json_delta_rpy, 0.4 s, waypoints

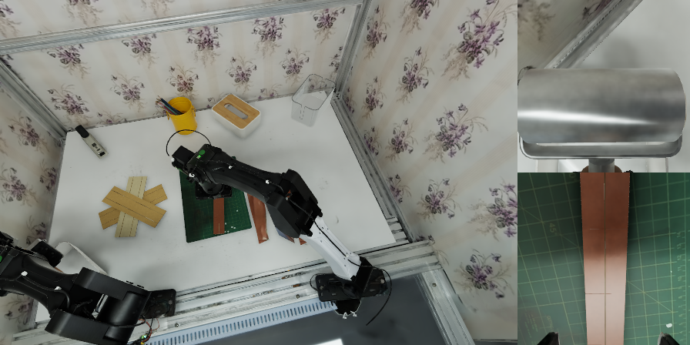R 304 75 72, 13 0 -99, -1 -100 0, 57. L 117 528 127, 30 38 -87, 78 -63 -1, 22. Camera -96 -36 877, 50 -3 -86, -9 -100 -1

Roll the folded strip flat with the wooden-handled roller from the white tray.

{"right": {"rotation": {"roll": -0.1, "pitch": 0.3, "yaw": -0.1}, "grip": 0.65}, "left": {"position": {"x": -2.8, "y": -2.7, "z": -62.8}, "rotation": {"roll": -3.2, "pitch": 2.7, "yaw": 0.0}, "grip": 0.00}}
